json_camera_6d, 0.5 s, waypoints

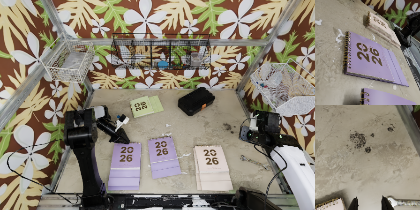R 431 143 693, 20 10 98, 94 27 -22, 29. L -171 205 799, 76 61 23, 2 34 -94, 13. Camera 795, 0 -63 -78
{"right": {"position": [0.431, 0.143, 0.693], "rotation": [0.285, -0.957, 0.043, 0.938, 0.270, -0.217], "gripper": 0.029}, "left": {"position": [-0.171, 0.205, 0.799], "rotation": [0.655, -0.714, -0.246, 0.016, 0.339, -0.941], "gripper": 0.013}}

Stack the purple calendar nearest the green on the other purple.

{"right": {"position": [0.431, 0.143, 0.693], "rotation": [0.286, -0.957, 0.045, 0.938, 0.270, -0.217], "gripper": 0.029}, "left": {"position": [-0.174, 0.217, 0.799], "rotation": [0.684, -0.694, -0.225, 0.006, 0.314, -0.949], "gripper": 0.000}}
